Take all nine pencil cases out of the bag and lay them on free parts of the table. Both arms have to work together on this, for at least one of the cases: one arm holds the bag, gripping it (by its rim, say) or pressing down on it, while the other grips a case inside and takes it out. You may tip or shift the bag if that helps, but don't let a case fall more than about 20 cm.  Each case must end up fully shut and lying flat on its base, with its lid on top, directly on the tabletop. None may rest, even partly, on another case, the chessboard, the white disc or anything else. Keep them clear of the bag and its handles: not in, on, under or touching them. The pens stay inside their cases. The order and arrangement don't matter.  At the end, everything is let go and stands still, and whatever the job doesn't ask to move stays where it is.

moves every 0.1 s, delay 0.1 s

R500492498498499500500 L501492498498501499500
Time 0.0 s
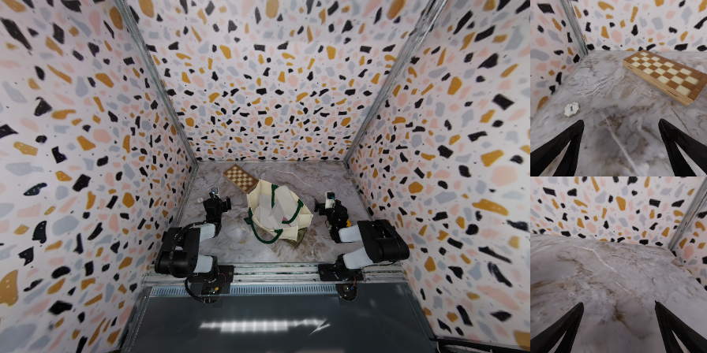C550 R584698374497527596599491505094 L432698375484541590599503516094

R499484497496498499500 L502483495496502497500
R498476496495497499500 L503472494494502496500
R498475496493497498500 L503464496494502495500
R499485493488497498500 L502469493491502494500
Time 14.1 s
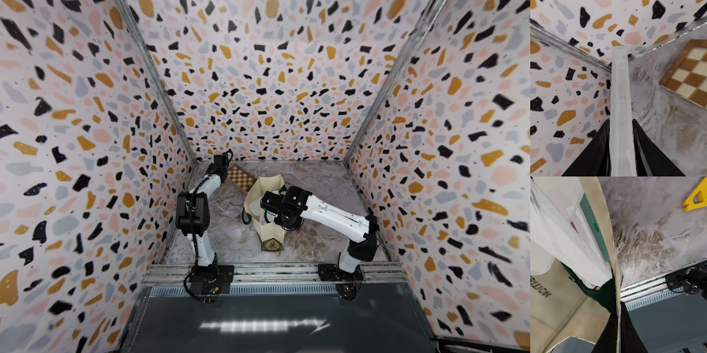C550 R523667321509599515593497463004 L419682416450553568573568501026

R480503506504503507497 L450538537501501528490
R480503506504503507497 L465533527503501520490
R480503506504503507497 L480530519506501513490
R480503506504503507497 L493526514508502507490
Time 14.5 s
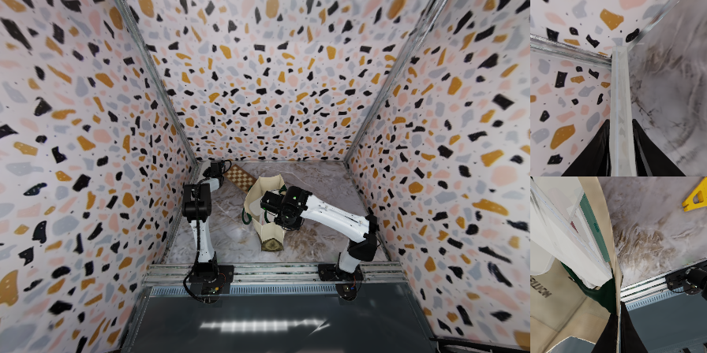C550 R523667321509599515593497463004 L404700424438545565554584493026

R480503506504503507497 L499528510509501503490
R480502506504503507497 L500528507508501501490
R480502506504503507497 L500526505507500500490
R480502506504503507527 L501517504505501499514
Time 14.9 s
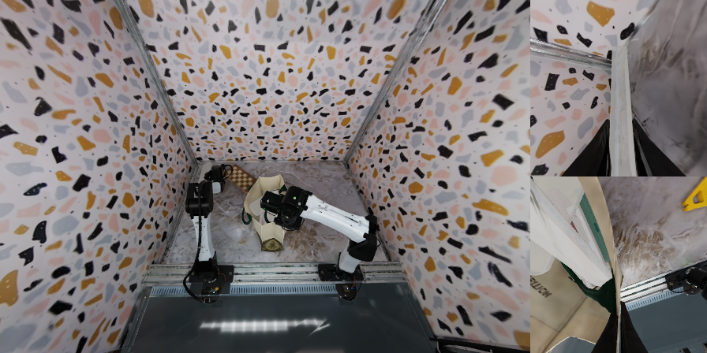C550 R523667321509599515593497463004 L402707426437539567549587496026

R480502506504503507527 L502514502503501499513
R481502506504502506519 L502512500502501498510
R489497503503499504500 L502511500503501498500
R492494502504498504500 L502511500502501498500
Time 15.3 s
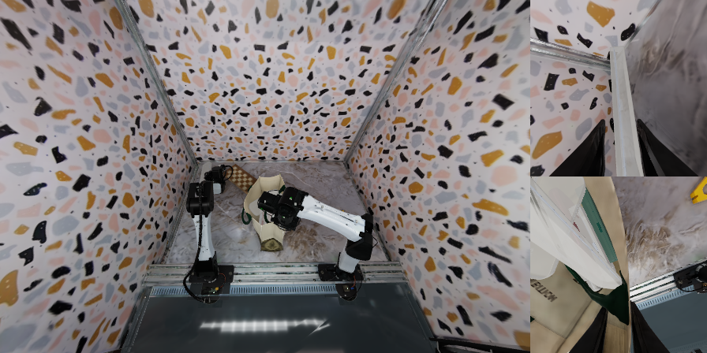C550 R520669322507599515591500458030 L402709427436537568548588497038

R494494502503497503500 L502511500
R496480500505498508500 L511510491
R497466498508498512500 L519507482
R498455500509501519500 L526501476
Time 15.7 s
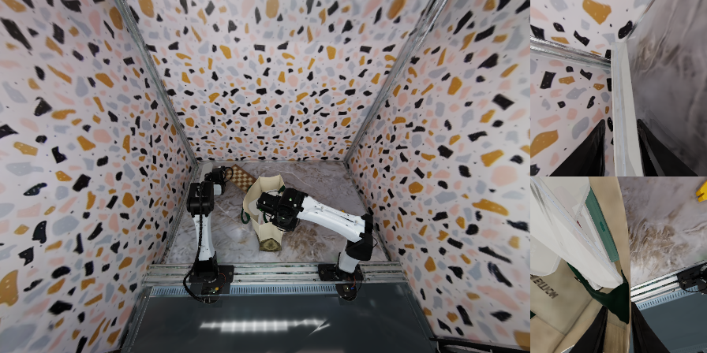C550 R518668321504599516591503459030 L403713424436538567548587497038

R500446502509503524500 L530487477505500499500
R502457515504509528508 L532461474503500498500
R501472526498512529508 L529437473503500498500
R503487536493514530510 L524418479503500496500
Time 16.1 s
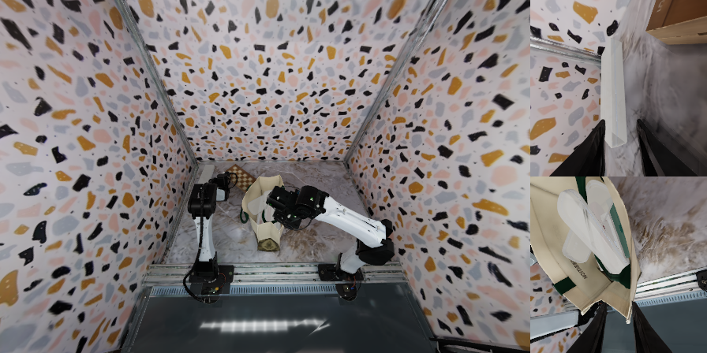C550 R516655323480595524586529457035 L411713416438539568549587494038

R501494538492512531506 L521412485504501493500
R501489537494509534510 L520432489499503489500
R501481537498507537507 L522452493493506486500
R507473538503505539511 L525466493489508482500
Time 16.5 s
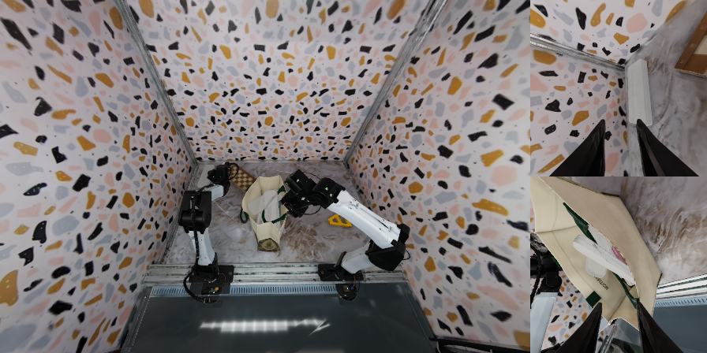C550 R520656337459588523565546440047 L417686413441538571553585499038

R511468538507504539508 L528470490488510479500
R519464536512502538512 L530468481488510477500
R524460533516500538508 L531464474488509475500
R532459525522498535512 L532461464487508474500
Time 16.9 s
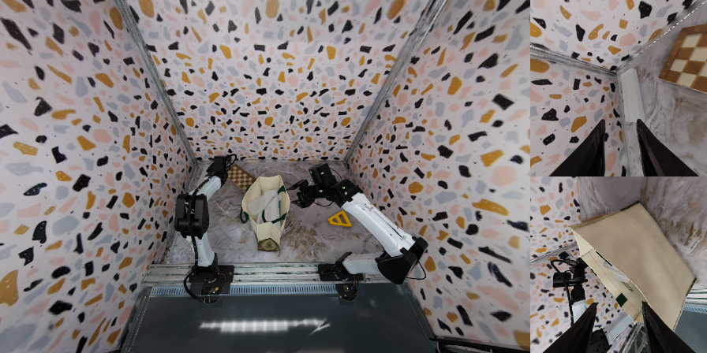C550 R528652350435568534536567435062 L423677413455553571567573487038

R537457519527496533508 L532460456487506473500
R540457507532494528512 L537462444485506472500
R543458499535492523508 L542463436484505470500
R542463487538491517512 L552465428483506467500
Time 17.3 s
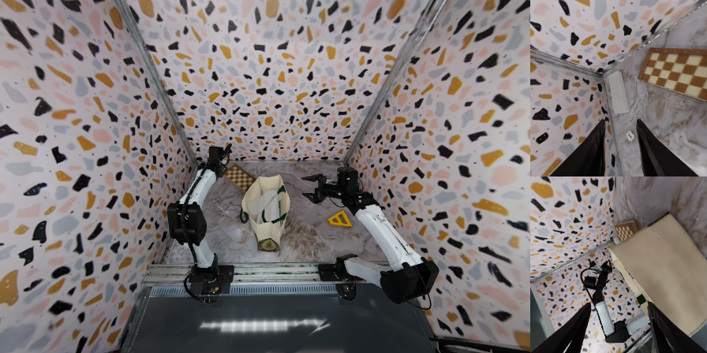C550 R544646359422539550509585447077 L431664404473568568581554477038

R542468478540490511508 L561466422483506464500
R537478467540489505512 L570472418482506463515
R534484460540489499508 L575475417482506462515
R518486466531489497505 L580482421483506463520
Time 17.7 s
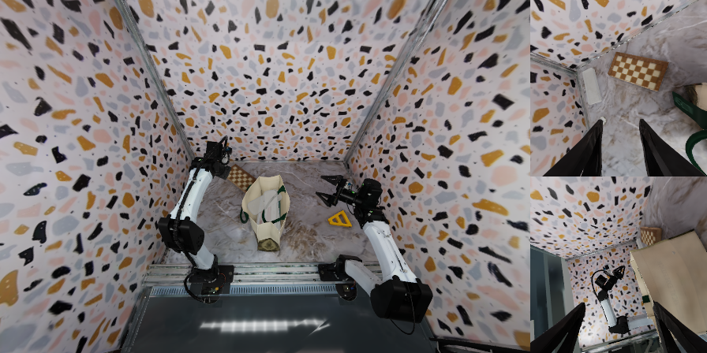C550 R560643355420512558496597475091 L447654387501580560592524467049

R504486475522490495500 L582487424484506464512
R494487484515491496500 L580492424483506465519
R495492489509494497500 L576496423480506466513
R497495491507496497500 L569496421477506468520
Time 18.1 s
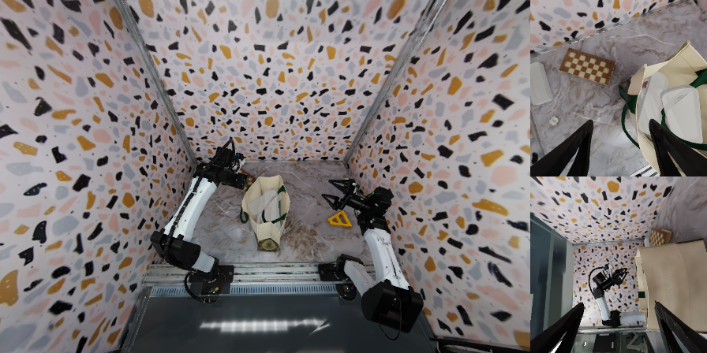C550 R564640350417502555498600493093 L472651367532582548590489458073

R498497492505497498500 L564494419476506469513
R499498494504498498500 L542492440482504477507
R499499497 L522490463489501485500
L508488484494499491500
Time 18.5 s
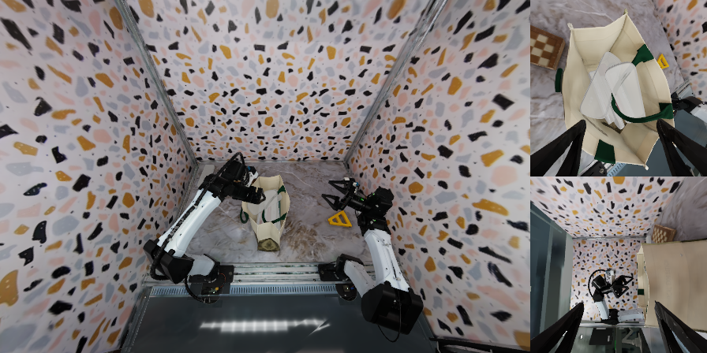C550 R563639348415501552500600498093 L490652347555579529581459457089

L504492489497500495500
R501502501 L502493489498501496500
R501502501 L502493490498501497500
L501494491
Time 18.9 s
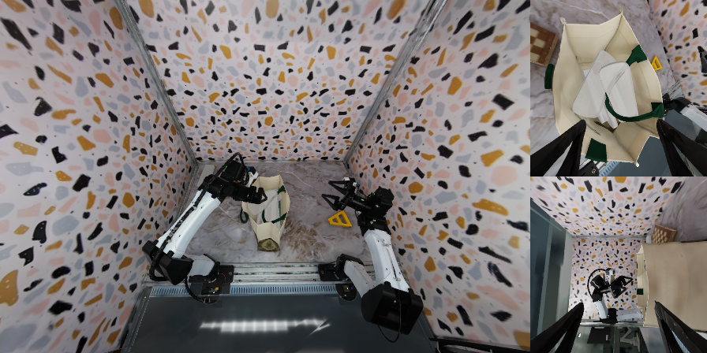C550 R563639348415501552501600499093 L491651346558577527580455460089

L500495492
L499497494
L499499496
L499500498
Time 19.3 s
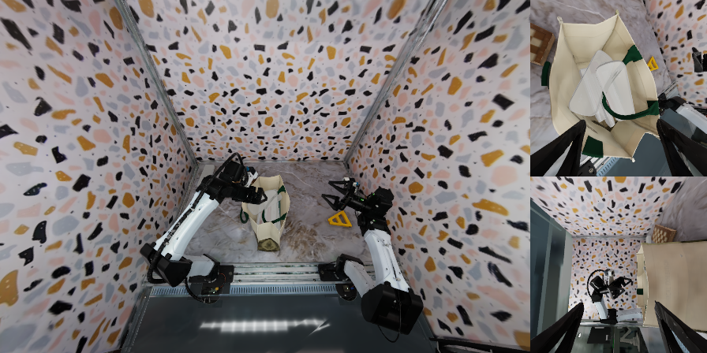C550 R563639348415501552501600499093 L491650344559576527579453460089

hold
hold
hold
hold
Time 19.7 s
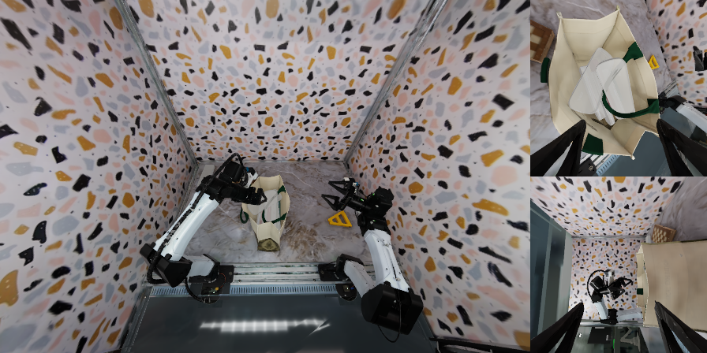C550 R563639348415501552501600498093 L491650343559576526579453461089

hold
hold
hold
hold
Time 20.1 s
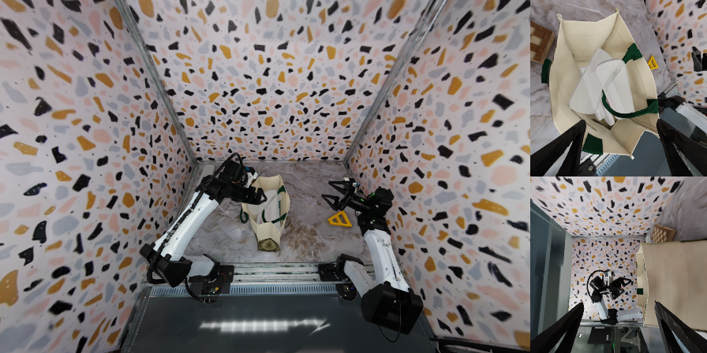C550 R563639348415501552501600498093 L491649344559576526579453460089

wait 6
L508513506500494500500
L516524512500488501500
L516526513500487501500
L516527519501482500500
L518527525502479499500
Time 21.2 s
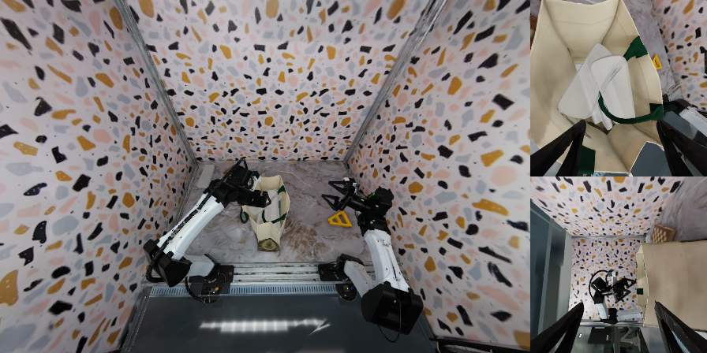C550 R563639348415501552501600498093 L496656343557578527581453465089

L515525524502480500500
L517527524502482499500
L516527526503482499500
L515528525503486499500
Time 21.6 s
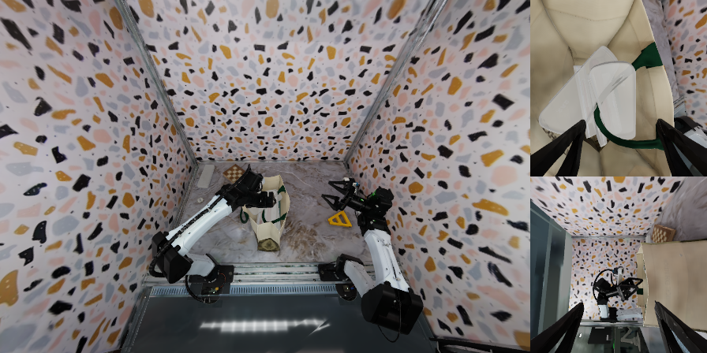C550 R563639348415501552500600498093 L502664348551578535586454477089

L514526524502490499500
L512522523503493499500
L512521520503494499500
L507515515503496499500
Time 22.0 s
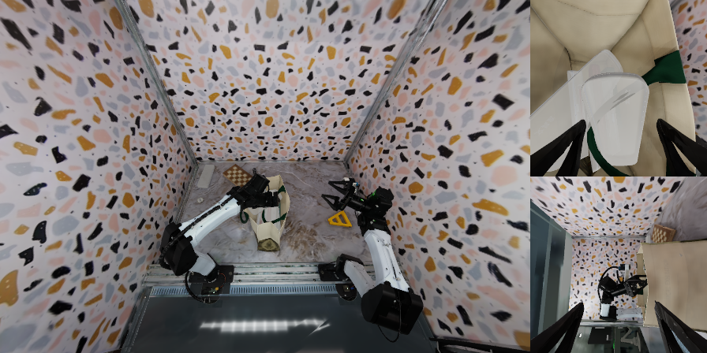C550 R563639348415501552500600498093 L507672353549578539587454483089

L503510510502496499500
L499505506502497499495
L498504505502497500495
L498505504501497500491
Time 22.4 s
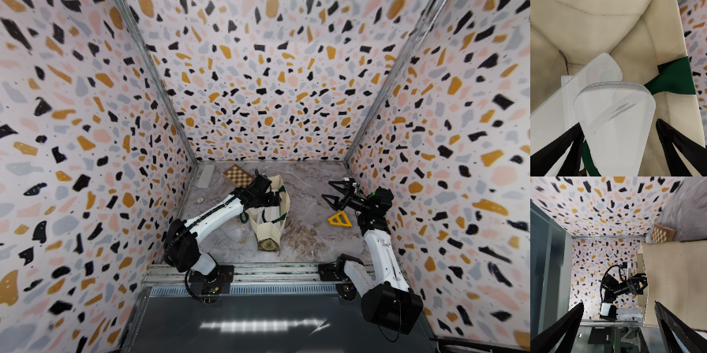C550 R563639348415501552500600498093 L509674355549578540587453484086

L497505504501497500491
L498504503501498500491
L499502502501499500491
L499500501501499500491
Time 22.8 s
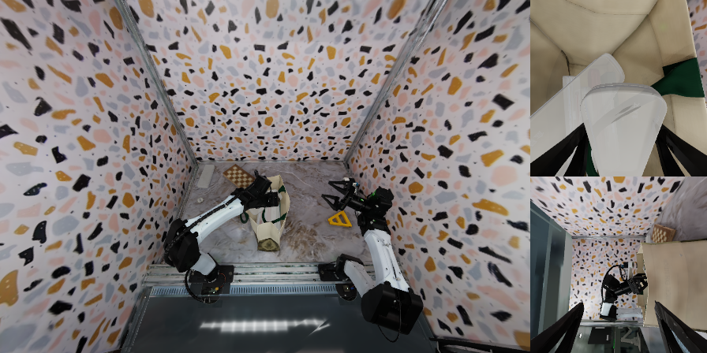C550 R563639348415501552500600498093 L509675356548577541587454485075

L499500501500499500495
L499500501500499500495
L496491504505497499495
L492483507510494498506
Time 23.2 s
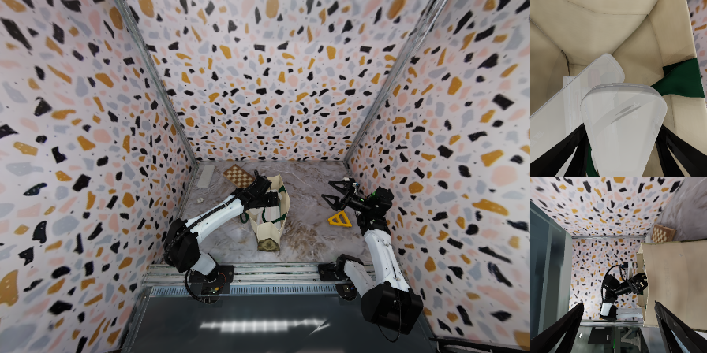C550 R563639348415501552500600498093 L509675356548577541587454485075

L492476517510494498500
L494468526509496499500
L496464534507498499500
L497464537505499500500
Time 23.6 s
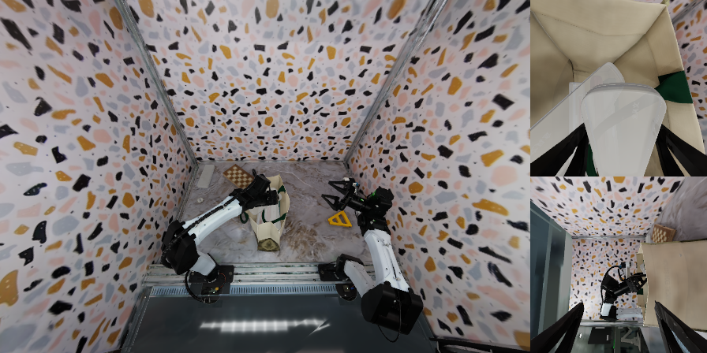C550 R563639348415501552500600498093 L507671360547573549587453487075

L497468530501502500500
L498470521497504499500
L500461510494508493500
L502452500492511488500
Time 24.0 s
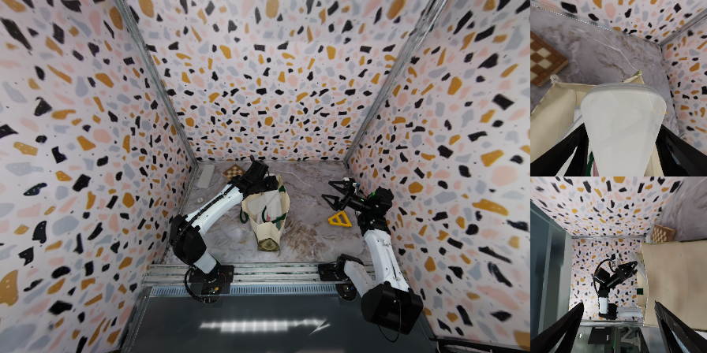C550 R563639348415501552500600498094 L507659372548570554586451488075

L509459494490513483500
L516469492488514481500
L524486492486515479500
L528493495485515478500
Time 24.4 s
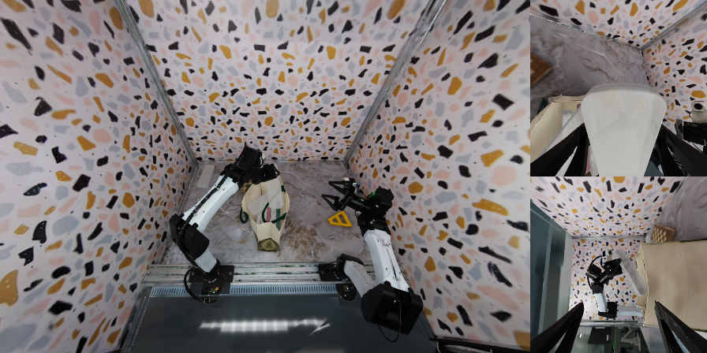C550 R563639348415501552500600498094 L509646374562563547576437484075

L530491497486515476500
L531484500489514473500
L532480502491514472500
L531479502492513472500
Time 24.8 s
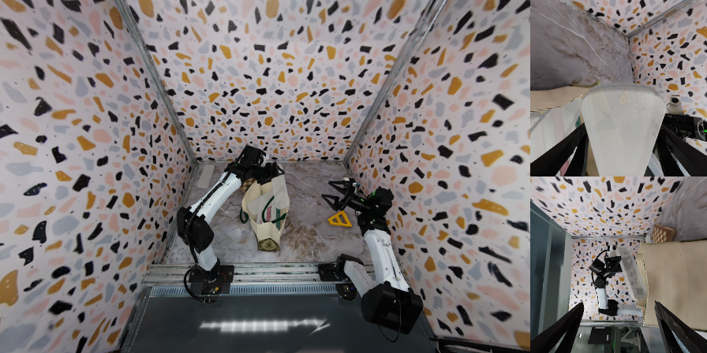C550 R563639348415501552500600498094 L516647375578554531560421488075

L531482503491514472500
L530483503490514472500
L528482503491513473500
L524481503492512475500
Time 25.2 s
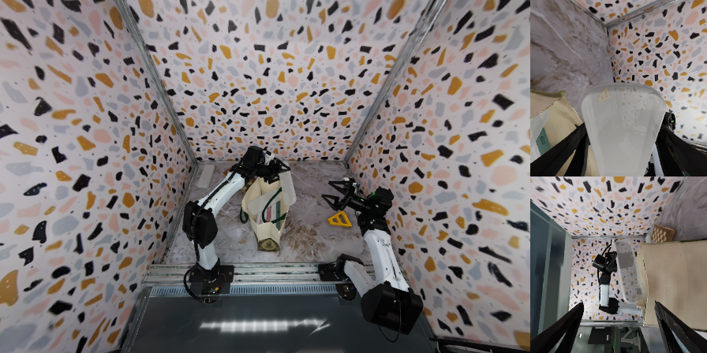C550 R563639348415501552500600498094 L525645377591536519538408492075

L517481500496510481500
L515481499497510483500
L513483498498510485500
L513486498497509486500
